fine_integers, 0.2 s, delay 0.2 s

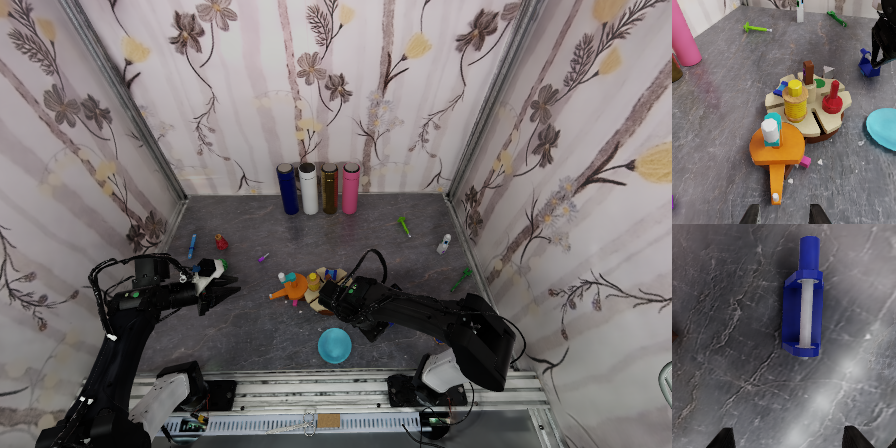R 160 -170 83, 21 -30 -93, -80 -60 1, 54. L 214 196 211, 40 -83 -39, -91 -40 -7, 25. Camera -141 -59 877, 64 -1 -77, -2 -100 0
15995,-17021,8283,26232,-12987,4913,5351,21378,19570,21107,18450,-12620,12848,2503

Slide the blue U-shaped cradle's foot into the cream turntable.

16153,-18877,6815,25531,-13321,5682,5384,21371,19565,21106,18470,-12592,12835,2550
